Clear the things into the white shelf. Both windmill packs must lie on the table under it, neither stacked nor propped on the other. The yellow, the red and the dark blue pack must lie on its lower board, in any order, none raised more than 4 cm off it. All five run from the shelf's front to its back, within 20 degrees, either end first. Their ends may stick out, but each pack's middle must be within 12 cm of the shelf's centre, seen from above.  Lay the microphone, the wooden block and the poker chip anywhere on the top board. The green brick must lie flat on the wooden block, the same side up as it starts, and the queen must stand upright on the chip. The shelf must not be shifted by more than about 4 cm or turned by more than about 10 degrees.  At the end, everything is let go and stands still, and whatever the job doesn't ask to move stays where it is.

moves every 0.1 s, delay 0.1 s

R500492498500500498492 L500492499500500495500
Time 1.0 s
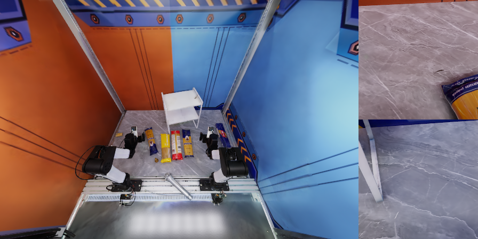C550 R560701381504534594600502495097 L410701383491535593599509506096

R499485496500500496492 L500484497500500491500
R496477491499500496495 L500471493500500491500
R493473487499500497500 L497461491499499493500
R483484476496499498500 L494462484495498495500
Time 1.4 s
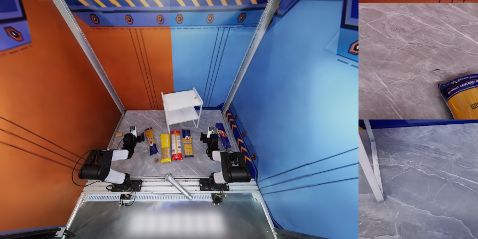C550 R559696379504534594600500495090 L410697381493536593600504506096

R476496466493499498500 L491469477489498497500
R466509451489499498500 L487478468483497497500
R463520438485501499500 L486485462479497497500
R465525435484503499500 L486486457477497497500
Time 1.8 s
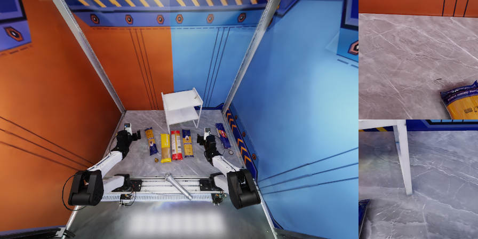C550 R547690369497535594600499503089 L407682376491540591600502508096

R473527437484505498500 L486488453476497496500
R482530441484508496500 L488490456477498496500
R487528444485509495500 L490492459478498497500
R489522449488510495500 L495497466482500497500
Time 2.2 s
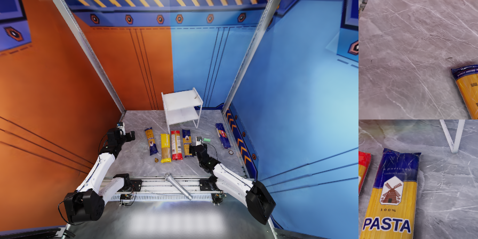C550 R530695349489547588599500512089 L401674365488554583599501513096

R488511454491511497500 L497498471485501498500
R491502465495512498500 L499499480490501499500
R496502471497512498500 L501497488495501499500
R502500481499512499500 L502495494
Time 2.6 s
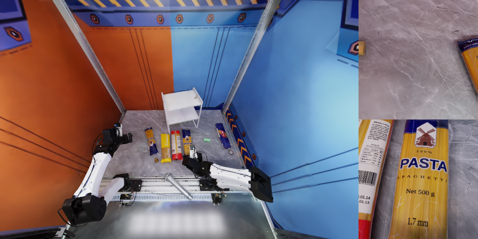C550 R520701333490558581599497515089 L400674358489566574599500515096

R504496487501510500500 L501493497
R506493495502508501500 L500491499
R507492500503506500500 L500490500
R507493503504505499500 L500490500
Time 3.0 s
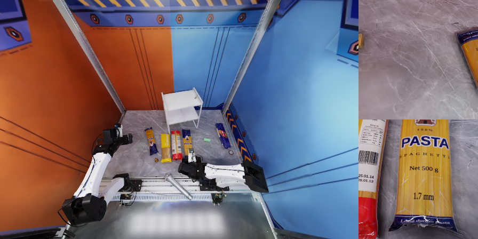C550 R519703327494561579600498509089 L400675356490568572599500514096

R505492503504504499500 L500493501
R504491503504503499500 L500496500
R503492503504503498500
R502493503504502499500
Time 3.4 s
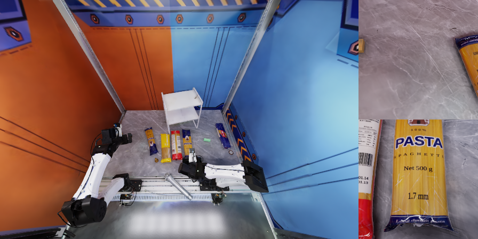C550 R520702328496560580600498506089 L400673356490567574599500514096

R502496502503501499500
R502498501
hold
hold
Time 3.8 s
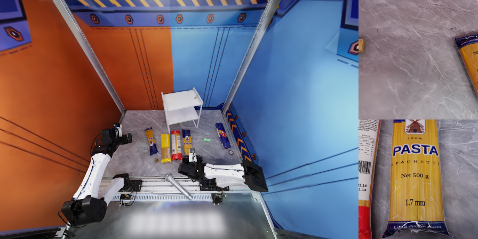C550 R521701328498558582600497505089 L400673356490567574599500514096

hold
hold
R499504508
R499508516
R497516531
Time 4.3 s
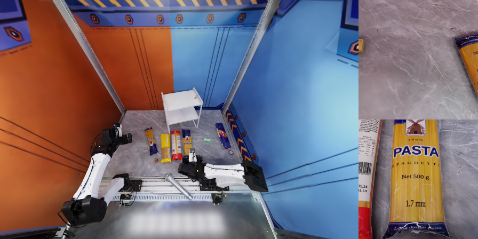C550 R521700329498557582600497504089 L400673356490567574599500514096

R494525540498497499500
R488531544498494500500
R481531544498491502500
R478527537500490504500
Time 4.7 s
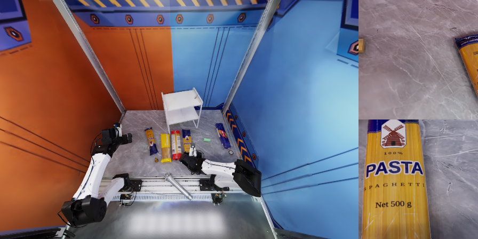C550 R524708342507558581600492497089 L400673356490567574599500514096

R476524532501490506500
R478520523502491507500
R483518518502492507500
R486515513502493506500
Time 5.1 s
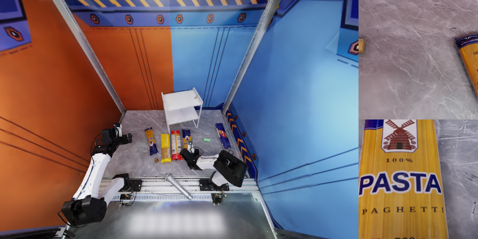C550 R521717350504559580600492501089 L400673356490567574599500514096

R488514510501494505500
R491513506500495504500
R493512504500496504500
R495508502500496504500
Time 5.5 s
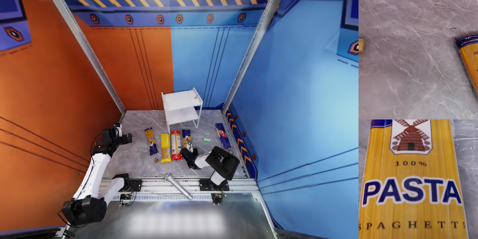C550 R519721353501558581600494503089 L400673356490567574599500514096

R495506501500497503500
R496505500499497503500
R497505499499497502500
R497505499498497502500
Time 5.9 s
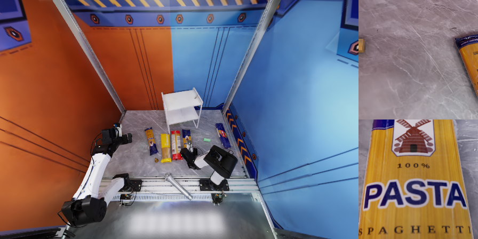C550 R519721354500557582600495503089 L400673356490567574599500514096

R497506499498497502500
R498506498498497501500
R498505498499497501500
R499504498
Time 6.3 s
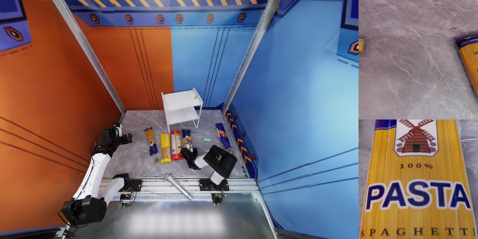C550 R518722354498557582600497504089 L400673356490567574599500514096

R499503498
R500503498
R501503497
R501503498
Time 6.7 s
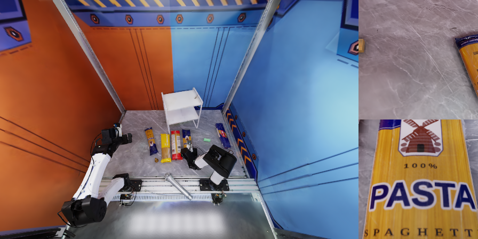C550 R518722354496557582600498506089 L400673356490567574599500514096

R502503498
R502502498
R502502498
R502502498
R502502499
R502502499
R501502499
R501502499
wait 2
R501503499
R501505499
R501504500
R502504499
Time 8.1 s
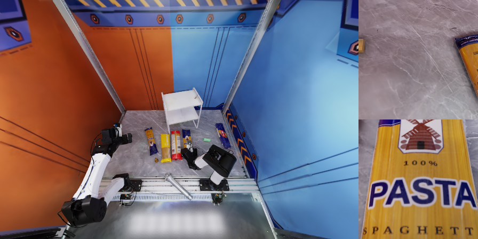C550 R518722354496557582600498506089 L400673356490567574599500514096

R502504498
R501504498
R502504498
R502504498
R502504498
R502504498
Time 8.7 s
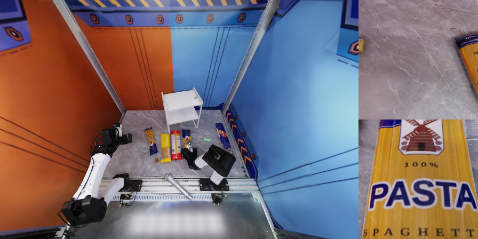C550 R518722354496557582600498506089 L400673356490567574599500514096

R501504498
R501504498
R501504498
R502504498
R502504498
R502504498498500499460
R501504498498500499460
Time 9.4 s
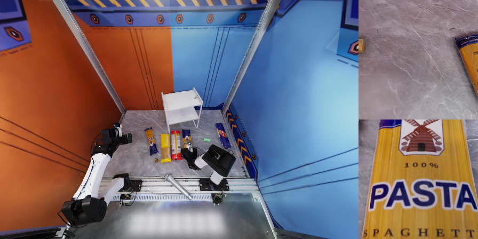C550 R518722355496557582600498506082 L400673356490567574599500514096

R501504497498500499460
R501504497498500499460
R502504498498500499460
R502503498498501499460
